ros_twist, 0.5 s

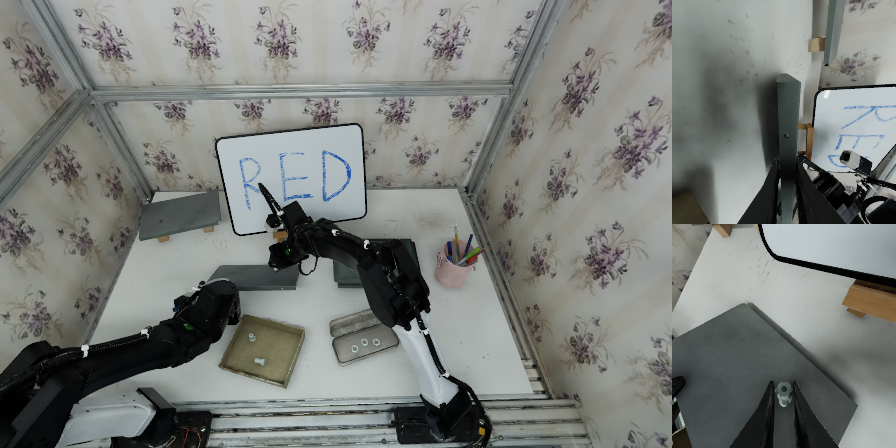R 399 90 69, 19 60 -78, 60 -70 -38, 15. L 304 188 85, 84 0 -55, 55 0 84, 12. Camera -146 -66 863, 65 -2 -76, -2 -100 0

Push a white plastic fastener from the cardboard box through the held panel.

right_twist: {linear: {x: -0.001, y: -0.003, z: -0.007}, angular: {x: 0.10, y: -0.11, z: -0.07}}
right_gripper: {position: 0.000}
left_twist: {linear: {x: 0.000, y: 0.000, z: 0.000}, angular: {x: 0.00, y: 0.01, z: 0.00}}
left_gripper: {position: 0.000}
